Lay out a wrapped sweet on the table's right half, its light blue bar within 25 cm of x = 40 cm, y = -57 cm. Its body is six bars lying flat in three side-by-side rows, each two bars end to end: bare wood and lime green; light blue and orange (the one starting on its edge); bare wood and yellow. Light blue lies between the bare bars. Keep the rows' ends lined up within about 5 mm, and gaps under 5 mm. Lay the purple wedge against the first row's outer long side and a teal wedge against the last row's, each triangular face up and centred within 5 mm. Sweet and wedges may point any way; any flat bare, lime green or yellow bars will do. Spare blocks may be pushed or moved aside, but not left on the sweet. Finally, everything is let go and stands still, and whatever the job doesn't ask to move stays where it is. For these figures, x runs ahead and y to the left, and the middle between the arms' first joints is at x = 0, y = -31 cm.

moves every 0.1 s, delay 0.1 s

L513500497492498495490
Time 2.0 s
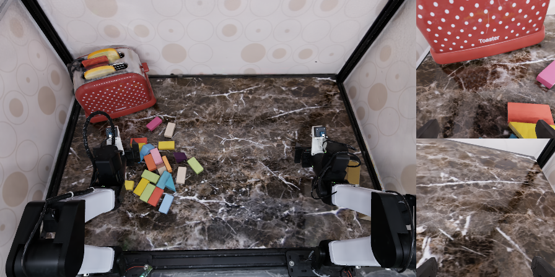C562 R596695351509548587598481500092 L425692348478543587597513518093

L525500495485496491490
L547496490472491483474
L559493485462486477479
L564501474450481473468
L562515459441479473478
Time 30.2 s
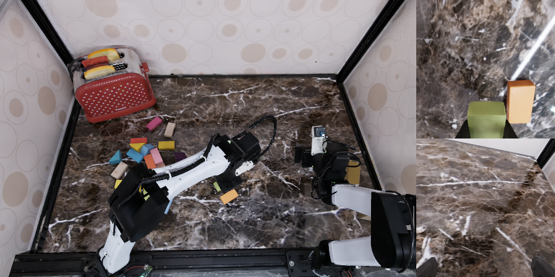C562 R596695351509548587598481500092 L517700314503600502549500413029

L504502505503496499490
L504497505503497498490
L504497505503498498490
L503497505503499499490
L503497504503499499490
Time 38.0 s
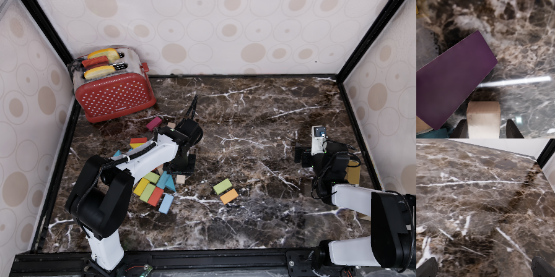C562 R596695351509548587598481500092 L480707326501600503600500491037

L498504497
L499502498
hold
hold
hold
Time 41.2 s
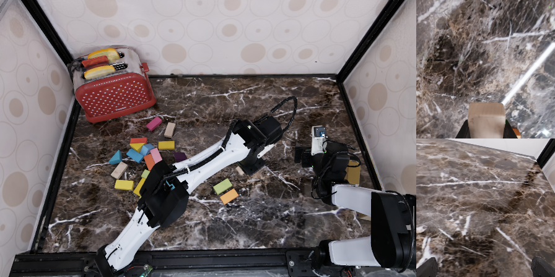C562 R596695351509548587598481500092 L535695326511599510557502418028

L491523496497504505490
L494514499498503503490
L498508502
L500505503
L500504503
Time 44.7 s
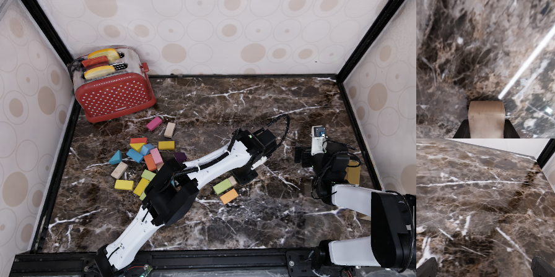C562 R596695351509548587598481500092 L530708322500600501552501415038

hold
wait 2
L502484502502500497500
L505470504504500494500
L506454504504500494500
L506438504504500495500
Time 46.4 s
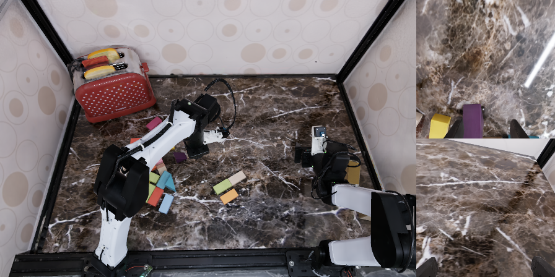C562 R596695351509548587598481500092 L489694341500600506532506405045

L438488540510526499500
L442492537509525499500
L465497524506520499500
L486502513503515499500
L501502504501510498500
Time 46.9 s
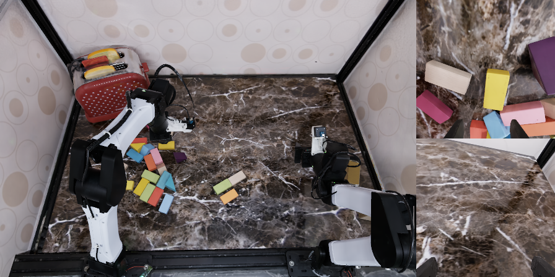C562 R596695351509548587598481500092 L462694355500599512511512401045

L508502501501507498500
L507501500501504497500
L507500501501503497500
L507500500500502497500
L507500499500502497500
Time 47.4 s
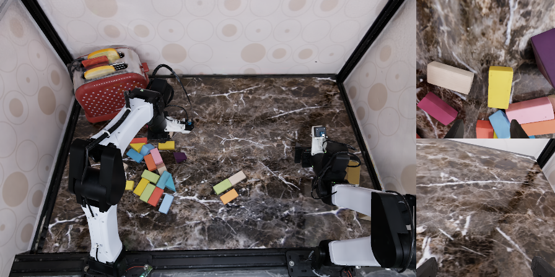C562 R596695351509548587598481500092 L462695355500599512505512401045

L506500499
L504500500
hold
hold
hold
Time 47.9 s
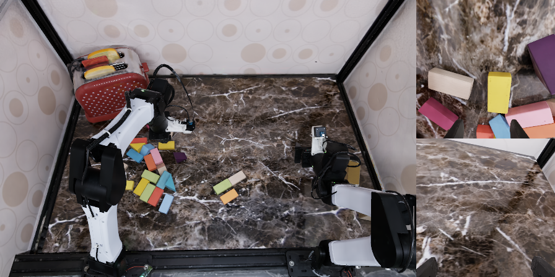C562 R596695351509548587598481500092 L464695355503599512504512401045

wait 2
L500512498497499501500
L501525496494500502500
L500533494491500503500
L499536492490500503500
L499527493493499503500
L499518495495499502500
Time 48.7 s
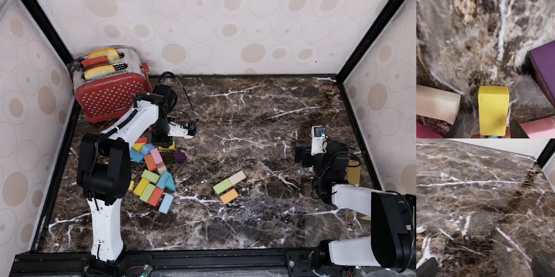C562 R596695351509548587598481500092 L464705354501600504503504400045

L500509498
L500505499
L500502500
hold
hold
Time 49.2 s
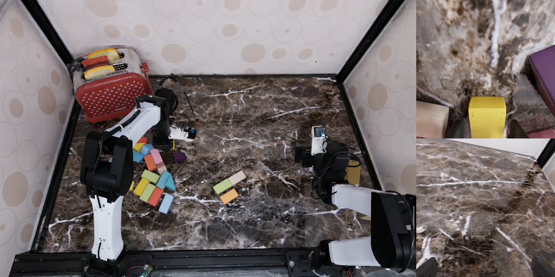C562 R596695351509548587598481500092 L464708353500600501503501400045

L500500501500499501476
L500500501500499501476
L500486504504499499487
L501471507508499498493
L501448508508499498494
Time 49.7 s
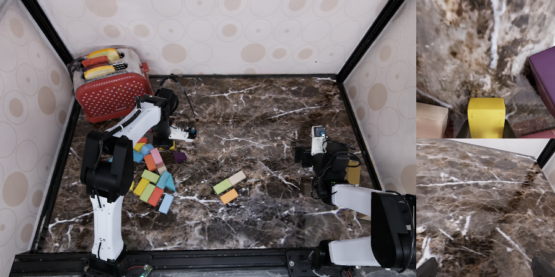C562 R596695351509548587598481500092 L464708353500600501503501400028

L501425508507499498494
L510426498507497498490
L517440483504495498490
L533466455499491498504
L546484443497487498500
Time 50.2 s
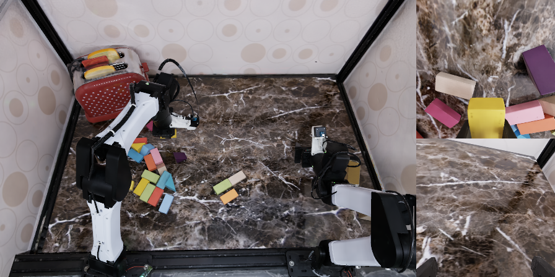C562 R596695351509548587598481500092 L469690355503600509505509401028

L553493437497484497500
L556491441500481495500
L556489448503479493500
L556488451504477492500
L557488452504476492500
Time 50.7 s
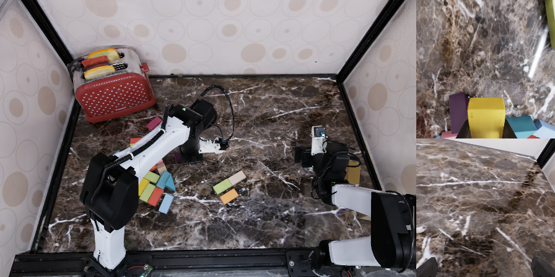C562 R596695351509548587598481500092 L492691329502600502517502402028

L558489451503476492500
L558490451502476492500
L558490450502476492500
L554498454501476492500
L552505458501477493500
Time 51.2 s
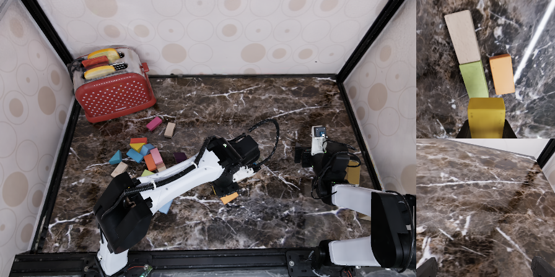C562 R596695351509548587598481500092 L516691305506600503536501407028

L536519477500481497500
L521531491499486501500
L508528503500490502500
L503520508501493501500
L501508508502495499500
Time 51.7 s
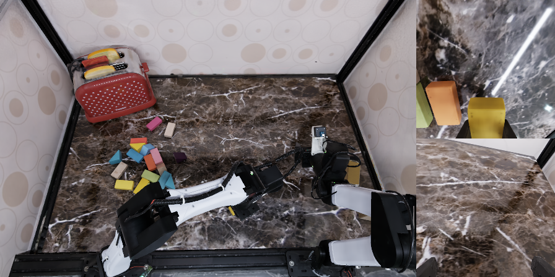C562 R596695351509548587598481500092 L528701294504600501549499413028

L500502507502497499500
L498501506502497499500
L497501506
L497501506
L497501506
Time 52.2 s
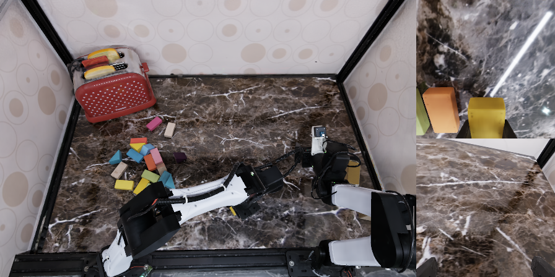C562 R596695351509548587598481500092 L528702294504600502551499414028

L498499505
L499498504
L500497502
L499497501
L499497501
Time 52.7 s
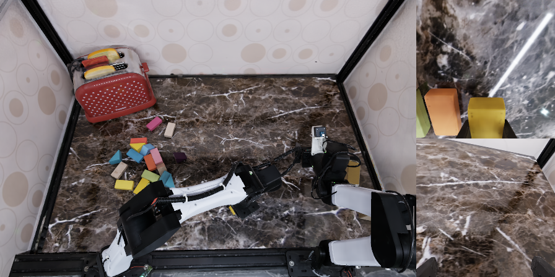C562 R596695351509548587598481500092 L528703295505600502552499415028

L499497501
L500496501
L501496501
L501496501
L501496501
L501496501
L501497500500501500490
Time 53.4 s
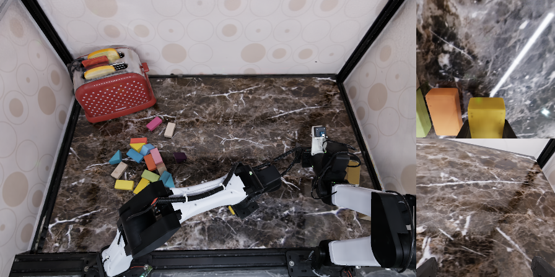C562 R596695351509548587598481500092 L528703295504600502553500415028

L501497500500501500504
hold
L502498501
L501503502500500501490
L500507503499500502490
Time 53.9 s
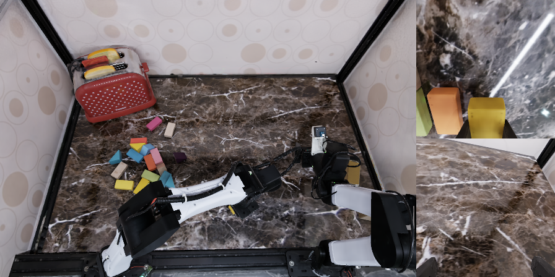C562 R596695351509548587598481500092 L528703296505600503553500415028

L498511502499500504504
L496516500498500505500
L495519498497500506490
L495521498497501506490
L495520498497501506504
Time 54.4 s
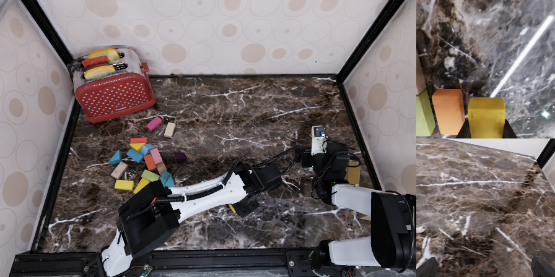C562 R596695351509548587598481500092 L528702296505600503553500415028

L496517498497501505500
L496515498498501505490
L496515498498501504490
L496515498498501504504
L497513498498501504500
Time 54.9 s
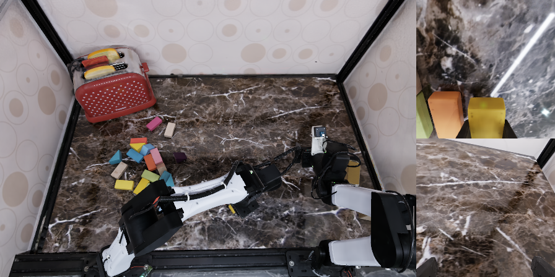C562 R596695351509548587598481500092 L528704296503600502553500415028

L498509499498500503490
L499503499
L500499500500500500504
L500498500
L500498500500500499490
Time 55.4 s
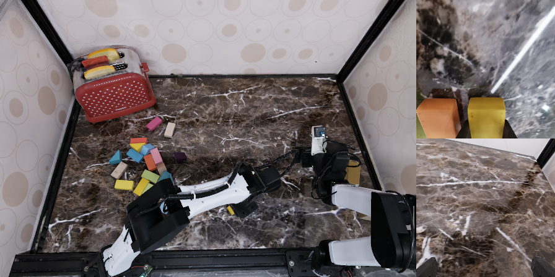C562 R596695351509548587598481500092 L527708296499600501553501415028

hold
L500498500500500500504
hold
L500498499500500499490
L501498500
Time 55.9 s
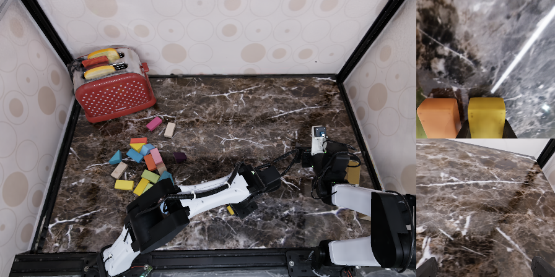C562 R596695351509548587598481500092 L527708296499600501553501415028

L501498500500500499504
hold
L501498500500500499514
L501498500500500499509
L503484501502500496505
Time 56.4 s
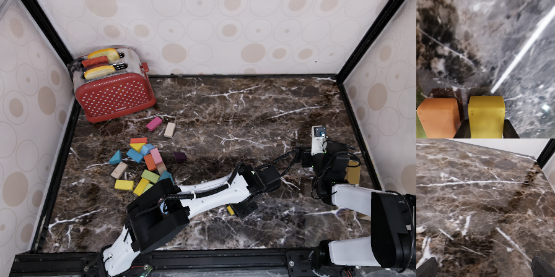C562 R596695351509548587598481500092 L527708296499600501553501415035

L506470503504500492500
L507459503504500492500
L506454503503500494500
L490465503502495497500
L474477503501491498500
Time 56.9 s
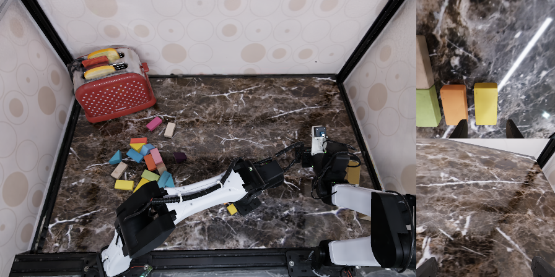C562 R596695351509548587598481500092 L529696297507600505553500415037

L444489503502482497500
L427496506503475495500
L421499509505471492500
L427498514507469490500
L432499516509469489500
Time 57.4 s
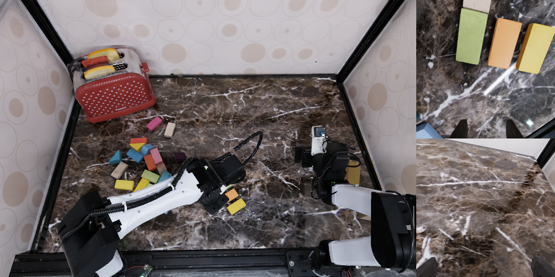C562 R596695351509548587598481500092 L498692297510599509574499433037

L431500516509469489500
L437508513505472493500
L443515511502476496500
L467520506498485500500
L485522501495493502500
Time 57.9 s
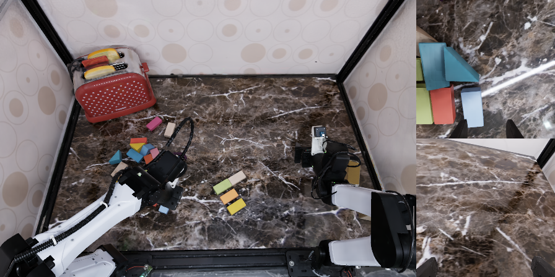C562 R596695351509548587598481500092 L472693301512598518593496462037

L499514500497499502500
L503510501
L503507500
L502506500
L502506500
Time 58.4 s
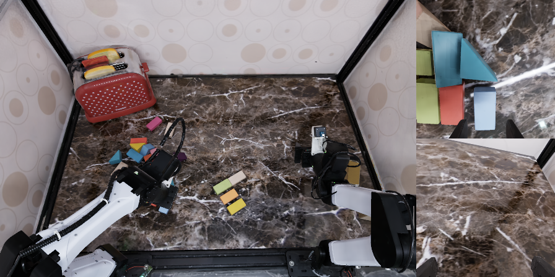C562 R596695351509548587598481500092 L470696301509598516594497466037

L502506499
L502506499
L501504499
L500503499
hold
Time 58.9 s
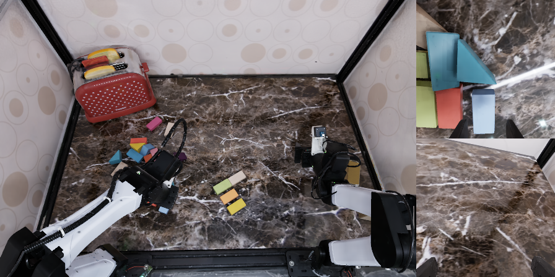C562 R596695351509548587598481500092 L470698301509598516594497466037

hold
hold
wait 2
L499510497495499502500
L497520494491499505500
L496525491489500506500
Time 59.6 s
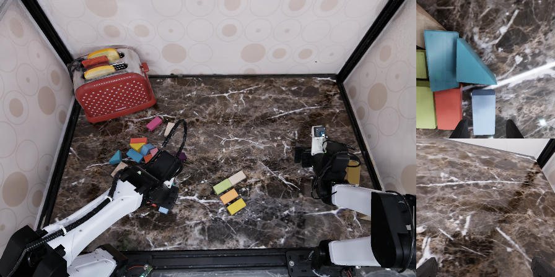C562 R596695351509548587598481500092 L470700301508599513594497466037

L495523491490500506500
L496515493493500504500
L497512495494500503500
L498506496496500502500
L499503498
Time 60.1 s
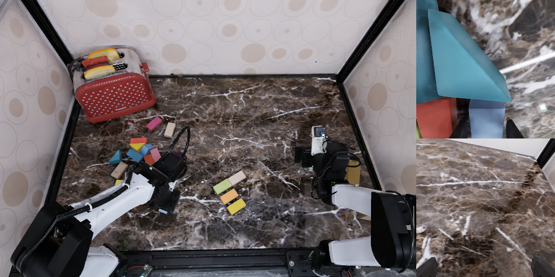C562 R596695351509548587598481500092 L468708298500600502594500466037

hold
hold
hold
L500499499499500500483
L500499499499500500483
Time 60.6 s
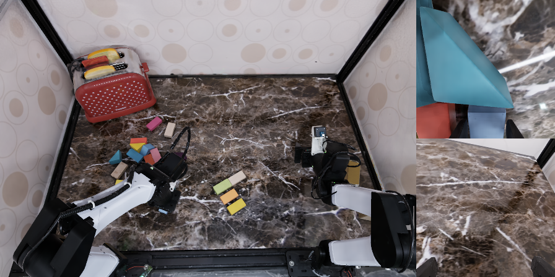C562 R596695351509548587598481500092 L468708298500600501594500466033

L503485504506500496491
L507471510512500491493
L508454511511500492493
L507444509508500494493
L518455508503504498490
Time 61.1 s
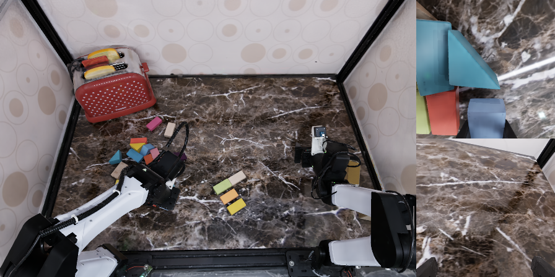C562 R596695351509548587598481500092 L470700301506599510594498466028

L529468506501508500490
L552486506500515501490
L568497510500519502490
L579499516502521501490
L584497520504522499490
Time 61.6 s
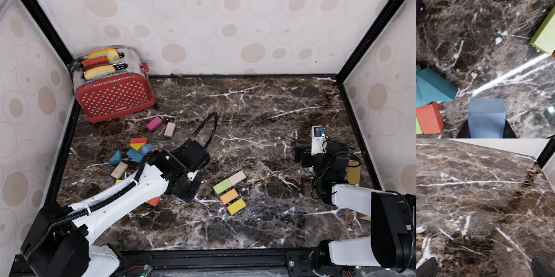C562 R596695351509548587598481500092 L489692305508599509587497450028

L584495522505523498490
L584495522505524498490
L582497520505525499490
L581498518504526500490
L558513509501522505490
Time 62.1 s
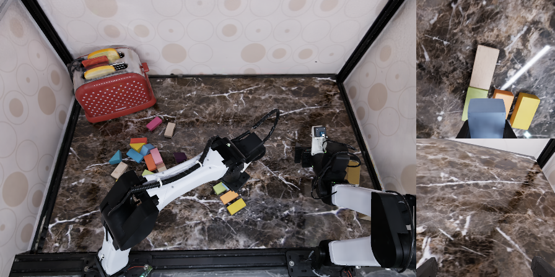C562 R596695351509548587598481500092 L526692314514598511568498427028

L535528501497519509490
L506532493495512511490
L492527492495507511490
L491512494497504506490
L496502498499503503490
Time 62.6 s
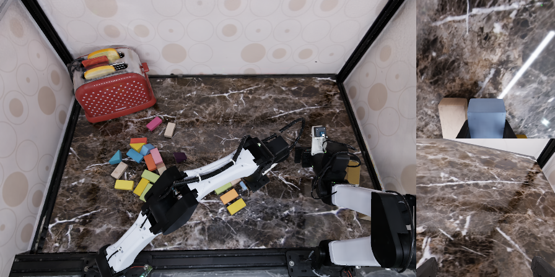C562 R596695351509548587598481500092 L537702315507600505555500416028

hold
hold
hold
hold
hold
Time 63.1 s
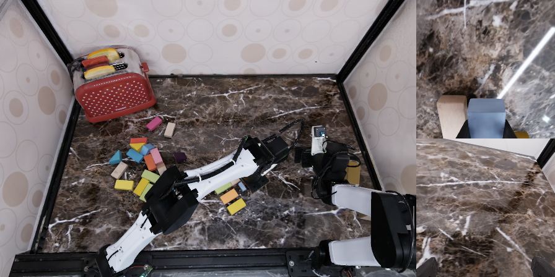C562 R596695351509548587598481500092 L537702315506600505554500416028

hold
hold
hold
L497506497499500502490
L494511494498501503490
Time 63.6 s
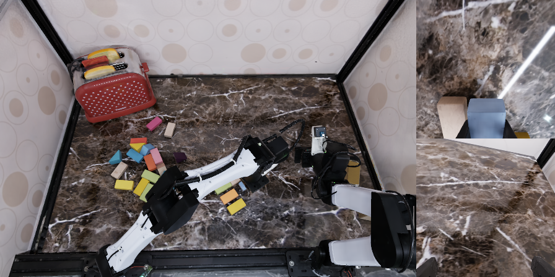C562 R596695351509548587598481500092 L537702315506600505553501415028

L492514493497501504490
L490517491497500505490
L490517492497500505490
L491515493497500505490
L494511495498500503490
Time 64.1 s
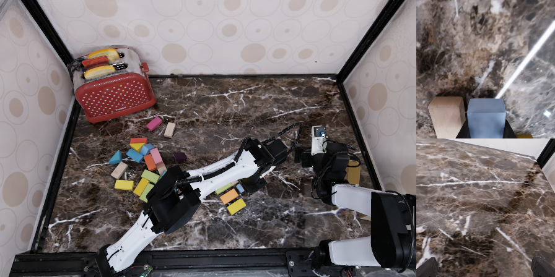C562 R596695351509548587598481500092 L536705314503600502552500415028

L495508495499500503490
L496505496
L496505496
L496505496
L496505496
L496504497
L496504497
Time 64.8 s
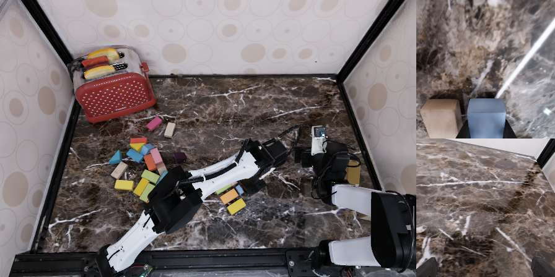C562 R596695351509548587598481500092 L535707313501600501552500415028

L497502499
L498501500
hold
hold
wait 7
L501499501500500499514
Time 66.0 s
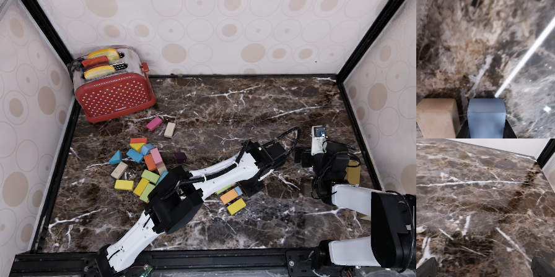C562 R596695351509548587598481500092 L534708312500600501552501414028

L501499500500500499509
L503485502502500496505
L506471503504500493500
L507455504504500493500
L507440504503500494500
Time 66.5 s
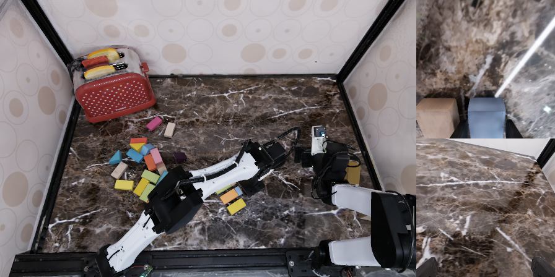C562 R596695351509548587598481500092 L534707312500600501552501414036

L496441513503496494500
L481452520502493496500
L456474529500487499500
L441484543500481499500
L435488550501479498500
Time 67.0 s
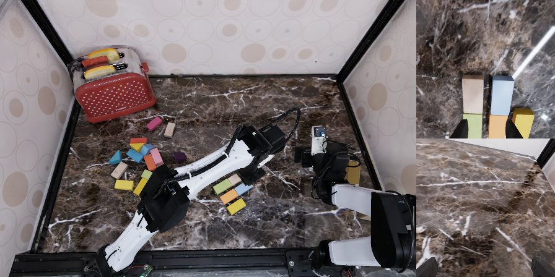C562 R596695351509548587598481500092 L529694319504600504558501419036

L440486554504479496500
L446485554506480494500
L449485552506480495500
L447486552506480495500
L446486553506480496500
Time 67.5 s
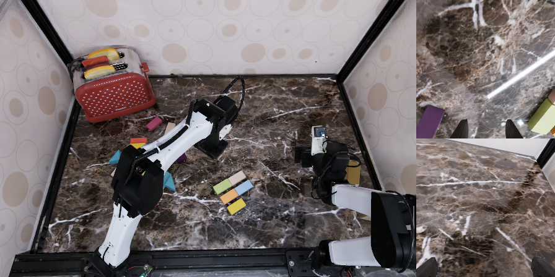C562 R596695351509548587598481500092 L502694340502600504580501440036

L445486555506480496500
L446486556506480496500
L445493555505480497504
L443503551501479498500
L454519537497483500500
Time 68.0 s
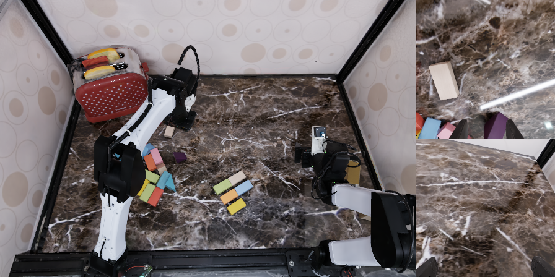C562 R596695351509548587598481500092 L478689363504599513594501466038

L466529525495488501500
L483529508494494501500
L497523501494498501500
L502510500
L503503501
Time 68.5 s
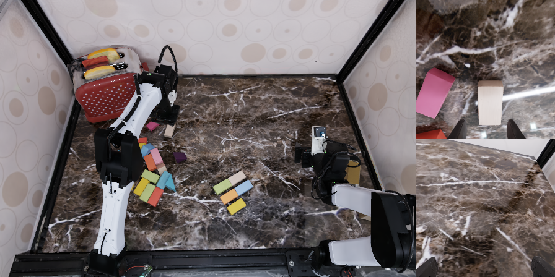C562 R596695351509548587598481500092 L465699371501600507598501479039

L502499500
L502499500
L503499500
L503499500
L502499501
L502499501
L502500501
hold
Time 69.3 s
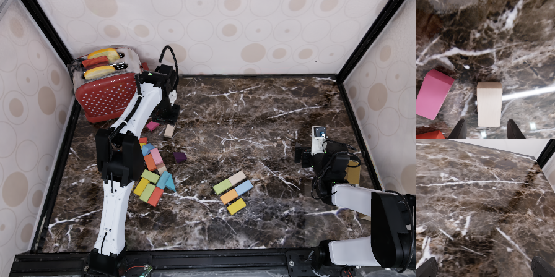C562 R596695351509548587598481500092 L465699372501600508598501479039

hold
hold
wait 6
L501508499498500500500
L502516497497500501500
L502521496495500501500
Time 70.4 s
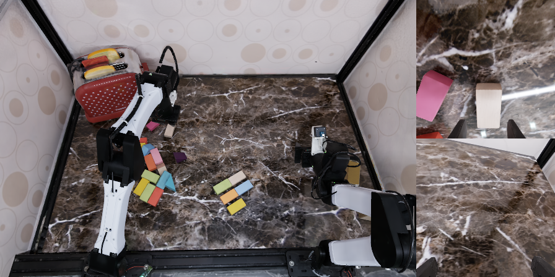C562 R596695351509548587598481500092 L465700371501600507598501479039

L501521495495500501500
L500517496496500501500
L500512498
L500506499
L500504499
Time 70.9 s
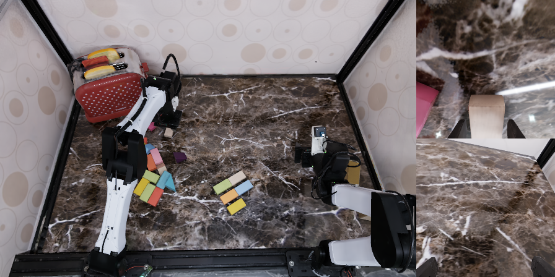C562 R596695351509548587598481500092 L466707370500600501598501479039

L500504498
L500503498
L500503498
L500503498
L499503498
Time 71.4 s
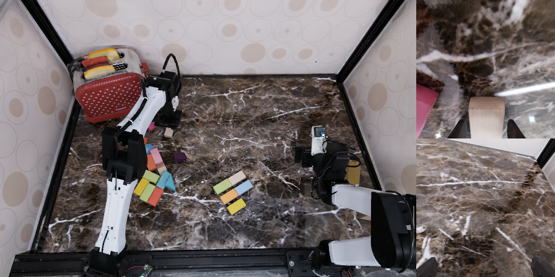C562 R596695351509548587598481500092 L466707370500600502598501479039

L500502498
hold
hold
L500497501
L500497501
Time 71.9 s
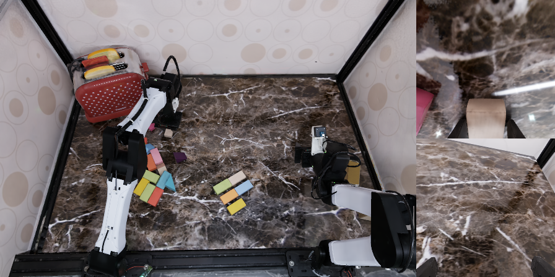C562 R596695351509548587598481500092 L466709370499600501598501479039

L500497501
L500497501
L500497501500500500481
L500497501500500500481
L500497501500500500490
L500499500500500500493
L499500499499500500493
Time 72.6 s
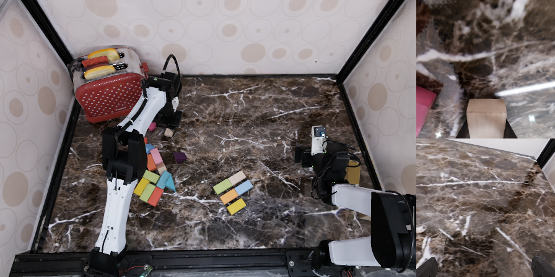C562 R596695351509548587598481500092 L466708370500600501598501479028

L499501499499500500493
L500487502502500499490
L501474505506500498490
L501458505506500498490
L501442505505500498490
